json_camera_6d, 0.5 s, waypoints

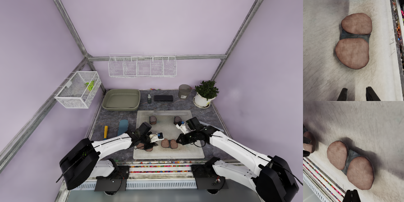R 185 281 690, -55 51 66, 80 11 58, 0. L 33 299 703, 66 46 59, 8 74 -67, 23. Camera 795, -1 -63 -77
{"right": {"position": [0.185, 0.281, 0.690], "rotation": [-0.224, -0.852, 0.473, 0.803, 0.114, 0.585], "gripper": 0.000}, "left": {"position": [0.033, 0.299, 0.703], "rotation": [0.743, -0.491, -0.455, 0.083, 0.742, -0.665], "gripper": 0.023}}

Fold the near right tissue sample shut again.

{"right": {"position": [0.173, 0.299, 0.717], "rotation": [-0.197, -0.853, 0.484, 0.817, 0.130, 0.562], "gripper": 0.000}, "left": {"position": [0.047, 0.322, 0.733], "rotation": [0.752, -0.473, -0.458, 0.086, 0.760, -0.644], "gripper": 0.022}}
